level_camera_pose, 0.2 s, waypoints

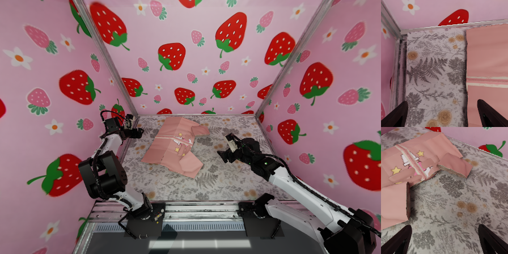R 199 610 336, -47 59 66, 82 0 58, 87. L -378 632 493, 12 66 74, 99 -1 -15, 89. Camera 799, 0 77 64, 100 0 0
R550653334453559566582500558087 L406658373512566574599499485089

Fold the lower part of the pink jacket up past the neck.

done
